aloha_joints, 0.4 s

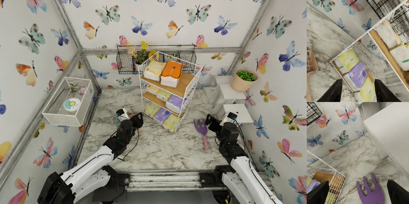R joints 3 39 22 -1 10 29, 296 -318 196, 94 -11 -32, -24 -88 -41, 89. L joints -37 55 30 8 -19 -53, 310 157 220, 92 -26 -29, 2 -72 70, 47. Camera -118 60 878, 63 0 -77, -1 -100 -1
[-0.641, 0.962, 0.515, 0.136, -0.336, -0.922, 0.53, 0.057, 0.678, 0.376, -0.024, 0.170, 0.513, 1.00]

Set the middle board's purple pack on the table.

[-0.919, 1.073, 0.838, -0.107, -0.431, -1.432, 0.28, 0.057, 0.678, 0.376, -0.024, 0.170, 0.513, 1.00]
